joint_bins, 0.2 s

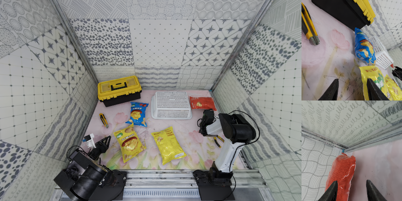R joints -5 116 36 64 37 70, 427 -432 64, 72 -65 -24, -49 -24 -84, 46. L joints 60 72 5 7 75 11, 216 352 74, 90 -38 -22, -11 -68 73, 48. Camera -41 61 799, 63 0 -78, 0 -100 0

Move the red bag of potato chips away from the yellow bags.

128 128 128 128 129 127 122 128 128 128 128 128 128 134
